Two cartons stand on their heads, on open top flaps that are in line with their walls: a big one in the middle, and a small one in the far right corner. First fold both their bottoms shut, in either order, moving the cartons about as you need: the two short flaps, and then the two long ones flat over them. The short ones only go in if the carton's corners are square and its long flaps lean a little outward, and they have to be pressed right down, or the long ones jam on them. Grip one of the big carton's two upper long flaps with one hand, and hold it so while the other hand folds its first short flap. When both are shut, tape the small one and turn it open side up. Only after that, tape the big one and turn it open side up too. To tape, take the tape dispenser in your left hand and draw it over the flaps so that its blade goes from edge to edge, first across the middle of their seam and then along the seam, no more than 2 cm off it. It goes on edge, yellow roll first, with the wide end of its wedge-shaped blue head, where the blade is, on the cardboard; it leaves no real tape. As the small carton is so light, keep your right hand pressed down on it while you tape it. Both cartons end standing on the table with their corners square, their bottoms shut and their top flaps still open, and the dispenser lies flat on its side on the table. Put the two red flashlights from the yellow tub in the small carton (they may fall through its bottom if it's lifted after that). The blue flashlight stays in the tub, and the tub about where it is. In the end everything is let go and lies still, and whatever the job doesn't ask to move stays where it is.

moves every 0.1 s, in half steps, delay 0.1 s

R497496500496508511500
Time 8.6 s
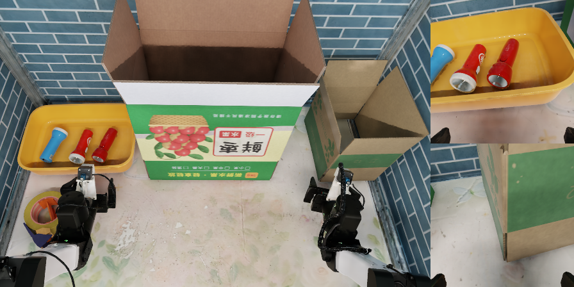C558 R591714352518538591598500480094 L421717351491539592599513504094

R496490498491516523500
R484444506498526538500
R469396516509530548500
R458360515517534554500
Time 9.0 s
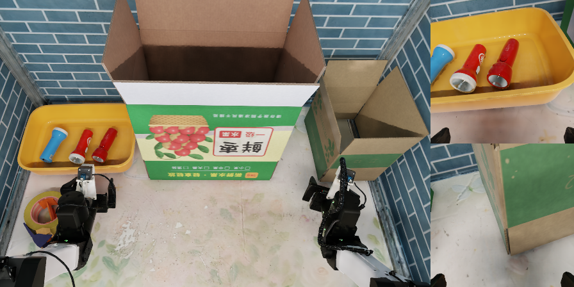C558 R589711352519543588596510474094 L421717351491539592599513504094

R460356505515536558500
R463362490510536559500
R465366480510536559500
R467366467509536558500
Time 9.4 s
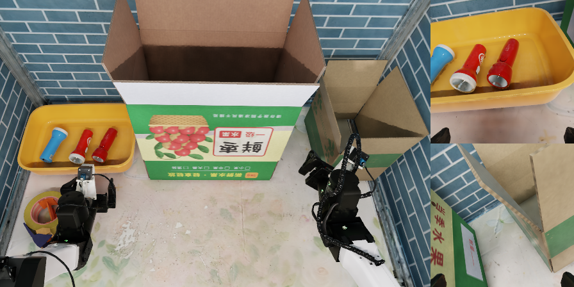C558 R580685355519536591586539466094 L421717351491539592599513504094

R468364459509536555500
R470362449512536552500
R471364441514536551500
R474374438514536551500
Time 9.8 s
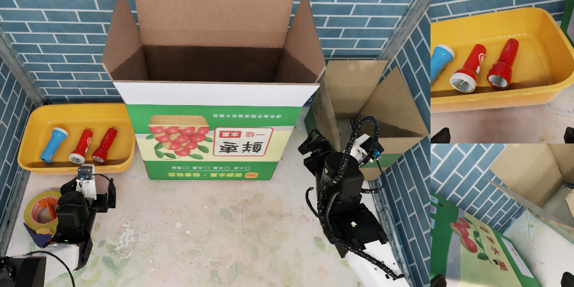C558 R571660352520533592567564462094 L421717351491539592599513504094

R474380441513538549500
R466380447518540553500
R457380455521542556500
R438398476522540557500
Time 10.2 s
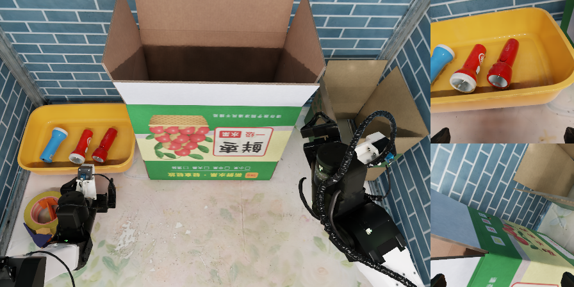C558 R561636345522528593542584465094 L421717351491539592599513504094

R424408493525538558500
R417442510523532549500
R413466518519528539500
R435484516513520525500
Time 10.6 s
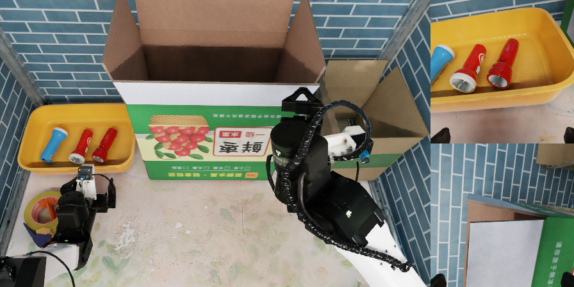C558 R541621347525523594510596474094 L421717351491539592599513504094

R451486510510514518500
R484488500506512508500
R502486493504510505500
R511492491503508500500
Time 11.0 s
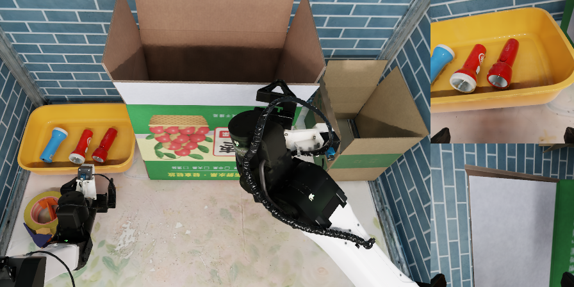C558 R533620349527522594501597477094 L421717351491539592599513504094

R509494492502506499500
R506498495500506497500
R506498495500504497500
R505498496
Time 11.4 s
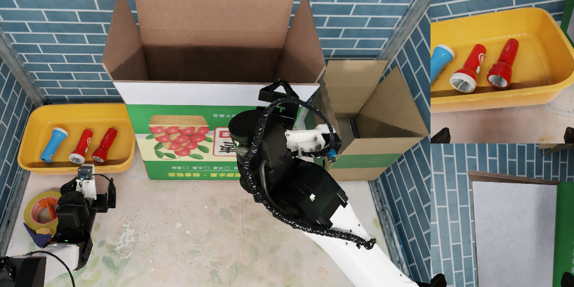C558 R534619349528521594500598478094 L421717351491539592599513504094

R503498497
hold
hold
hold
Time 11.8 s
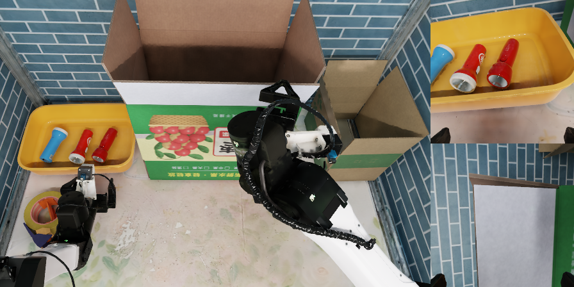C558 R535619348530521593501598478094 L421717351491539592599513504094

hold
R496502511497496500500
R492506525496492501500
R490514547494492502500
R487524566493492501500
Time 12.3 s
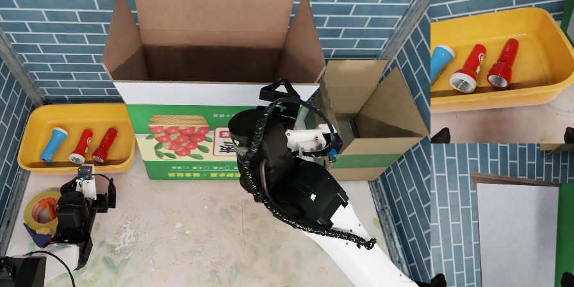C558 R534619349529521593500598478094 L421717351491539592599513504094

R489528571494494502500
R489526564497494505500
R494530536498496507500
R499532511501496507500
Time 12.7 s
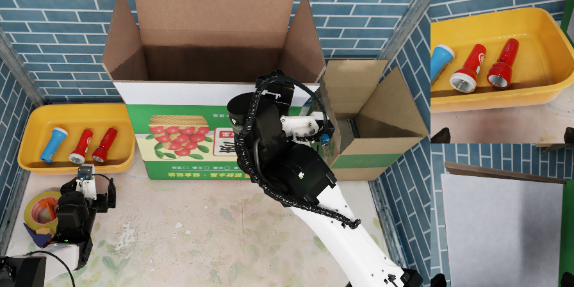C558 R534624358529525592500597474094 L421717351491539592599513504094

R501532483502500506490
R506524461507502505490
R510518450508502506481
R507522450509504505487
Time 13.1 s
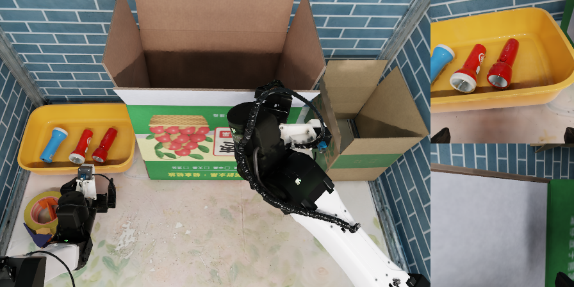C558 R534629354529524593500597475079 L421717351491539592599513504094

R504526458512502505479
R503528463515502506486
R504530471517500504476
R505526478518500506484
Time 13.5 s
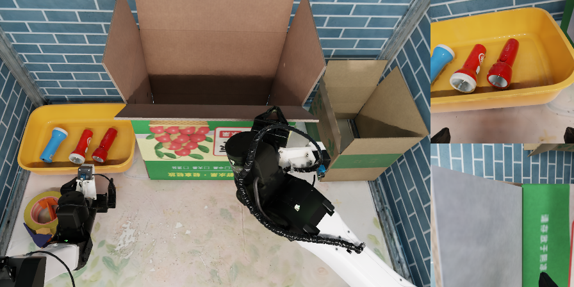C558 R534634348529521593500598478055 L421717351491539592599513504094

R504524483517500504475
R504522486515500503483
R502514490511500501475
R502506496507500499483
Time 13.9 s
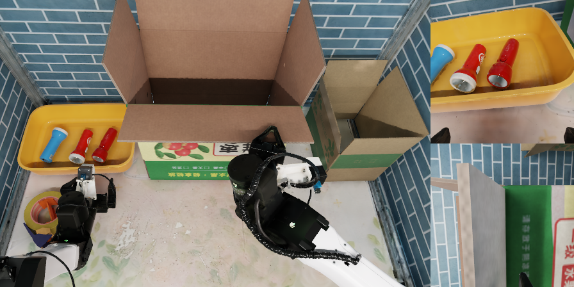C558 R535641345529516594501599483023 L421717351491539592599513504094

R500498497504500502487
R500500500502500499500
R499502498500498497494
R500502500499498498495
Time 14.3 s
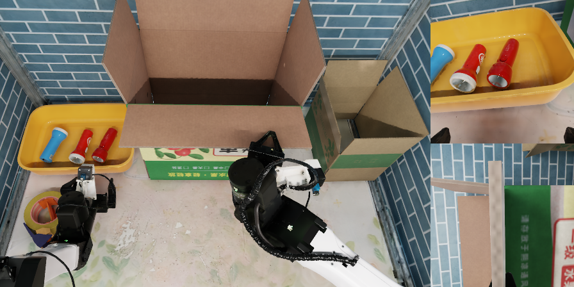C558 R535641345529514595501599485005 L421717351491539592599513504094

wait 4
R500498497
R500494497497498497496
R500488497
R502482499
R500478500500500497496
R498474501
